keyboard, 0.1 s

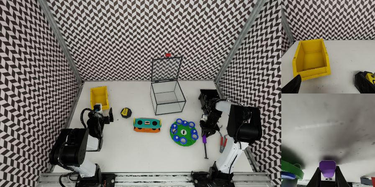R 394 865 365, -12 93 -34, 98 7 -16, 21. L -242 757 490, 1 16 99, 100 -1 -1, 94. Camera 886, -1 77 63, 100 1 0

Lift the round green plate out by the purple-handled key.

R> x17
